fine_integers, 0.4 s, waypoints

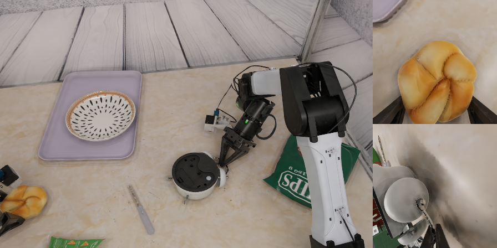R 327 -173 20, -44 61 -66, 34 -56 -75, 5. L 273 364 26, 37 -42 -83, -82 -57 -7, 77. Camera -123 0 718, 65 -10 -75, -16 -99 0
32687,-17308,1975,-22200,-6507,3433,492,27333,36398,2564,24875,-13237,8075,7655

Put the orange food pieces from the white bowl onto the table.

32681,-17318,1965,-22201,-6522,3439,110,27333,36398,2564,24885,-13237,8076,8820
